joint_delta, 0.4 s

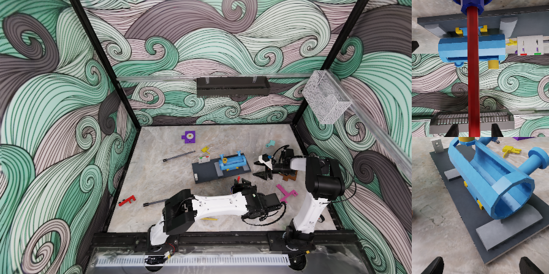R joints -9 112 55 -22 -65 -75, 349 -205 53, 22 88 -41, 96 -26 -5, 69. L joints -79 117 97 -60 -61 102, 220 -79 176, 87 8 -49, -8 100 1, 31. Camera -114 61 905, 64 1 -77, -1 -100 -2

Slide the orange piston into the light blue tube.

R500500500500500500501 L520498479545513524499
